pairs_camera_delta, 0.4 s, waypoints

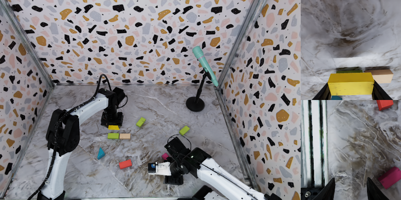R 65 334 776, -40 59 70, -1 -77 64, 50. L -198 142 967, -3 65 76, 100 4 1, 59. Camera 897, 3 -64 -77

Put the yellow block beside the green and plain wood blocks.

R: position x=+0 y=+0 z=+0 rotation rx=-0.3 ry=+0.0 rz=+0.0 grip=+1 | L: position x=-3 y=+10 z=+21 rotation rx=+0.6 ry=-1.1 rz=-2.1 grip=-10
